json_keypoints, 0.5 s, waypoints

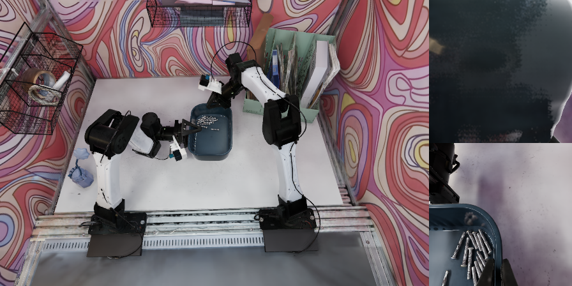R 433 -35 144, -3 71 -71, 99 -6 -10, 7. L 312 13 115, -4 -100 -1, -3 1 -100, 63. Camera -187 -44 882, 51 -1 -86, -3 -100 -1
{"right": {"points": [436.6, -119.6, 229.3, 419.8, -33.9, 145.8, 446.7, -35.6, 143.1]}, "left": {"points": [316.5, 132.7, 115.7, 310.5, 13.3, 72.8, 313.0, 12.4, 156.3]}}

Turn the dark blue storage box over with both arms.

{"right": {"points": [436.3, -119.8, 229.0, 401.8, -33.6, 146.4, 466.3, -37.8, 140.5]}, "left": {"points": [319.1, 132.5, 117.1, 316.2, 12.7, 94.4, 317.3, 12.3, 137.4]}}
